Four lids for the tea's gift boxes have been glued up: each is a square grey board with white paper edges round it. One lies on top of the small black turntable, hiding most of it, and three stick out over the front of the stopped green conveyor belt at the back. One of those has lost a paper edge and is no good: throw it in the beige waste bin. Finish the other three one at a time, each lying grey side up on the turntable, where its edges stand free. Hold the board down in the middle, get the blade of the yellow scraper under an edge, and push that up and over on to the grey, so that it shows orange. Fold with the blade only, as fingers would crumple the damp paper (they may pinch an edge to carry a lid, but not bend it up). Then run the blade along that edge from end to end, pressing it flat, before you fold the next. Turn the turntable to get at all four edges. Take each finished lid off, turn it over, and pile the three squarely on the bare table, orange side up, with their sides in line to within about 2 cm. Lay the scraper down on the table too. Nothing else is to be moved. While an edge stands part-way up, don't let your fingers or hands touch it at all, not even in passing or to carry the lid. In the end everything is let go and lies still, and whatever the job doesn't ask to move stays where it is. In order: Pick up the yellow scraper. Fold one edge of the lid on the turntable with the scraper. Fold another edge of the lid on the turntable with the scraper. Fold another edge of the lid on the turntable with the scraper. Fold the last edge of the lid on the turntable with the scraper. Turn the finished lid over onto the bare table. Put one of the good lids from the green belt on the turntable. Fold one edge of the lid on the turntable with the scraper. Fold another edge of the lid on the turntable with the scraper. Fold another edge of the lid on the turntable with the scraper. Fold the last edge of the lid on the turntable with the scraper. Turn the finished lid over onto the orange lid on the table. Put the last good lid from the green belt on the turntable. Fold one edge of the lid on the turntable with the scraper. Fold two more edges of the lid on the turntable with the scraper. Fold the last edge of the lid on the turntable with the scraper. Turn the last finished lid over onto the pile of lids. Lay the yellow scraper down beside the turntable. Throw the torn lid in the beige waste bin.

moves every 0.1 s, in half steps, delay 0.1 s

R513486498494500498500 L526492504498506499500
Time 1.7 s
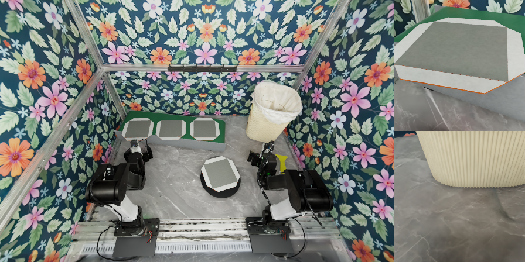C550 R591703381515542590598507480093 L416696384472524593596505528093

R525470496491500495500 L551484505494512498500
R550450488481500491500 L591470508493522496500
R566436486475496486500 L613454514492528493500
R580458466461492487482 L627458510490530494500
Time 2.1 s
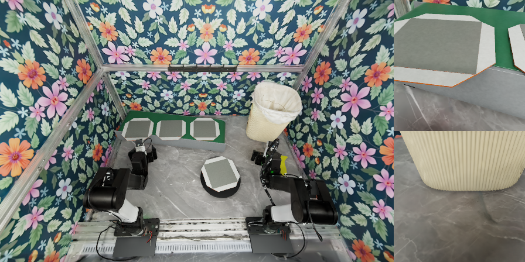C550 R599695380520544588597503476093 L429692384484527595599504516093

R586490445447488488482 L631472503484530494500
R582524418437484496473 L634490487480530496492
R574534403436478503482 L632494477479528497492
R557528390447474512488 L629492465480528498471
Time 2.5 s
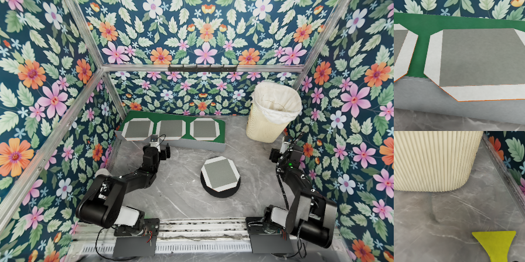C550 R618691371525561575596493474059 L453689384505534594600502494086

R541518387457472516500 L626484459483528498475
R515512401470472519500 L621480450484528500468
R496506417479472518500 L618478441486528501480
R480500453488476516500 L613478429486528501486
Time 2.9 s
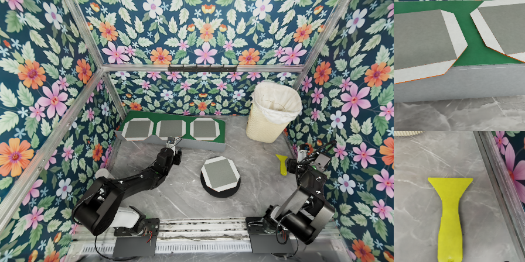C550 R629694354517575563598495479057 L476688375524543587596501474044

R473496479495478512500 L608478422487528502500
R476494495499484507500 L599476414486528504500
R483492501500488506500 L593474409488528505500
R486488504502492504500 L584472398489528506500
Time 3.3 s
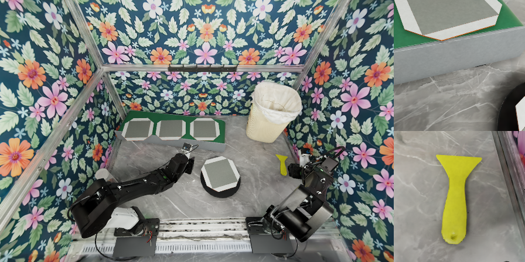C550 R627694351511578562599499485057 L493687363538549578590500456040

R490488505503494503500 L576474392489528506500
R493490505 L564474388491526508500
R496494502 L555474389491526508500
R499496502 L539474404495520506500
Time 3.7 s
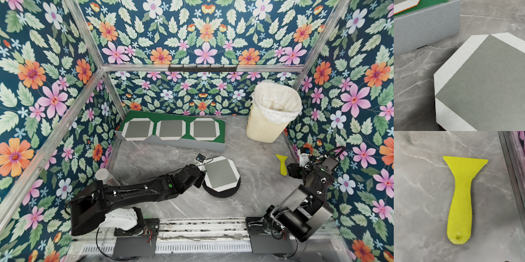C550 R626694351508577563599500488057 L510685341552556564577500437040

R502496501 L529476422496516505500
R502496501 L512478460500506503500
L503478487
L497474503503494497500
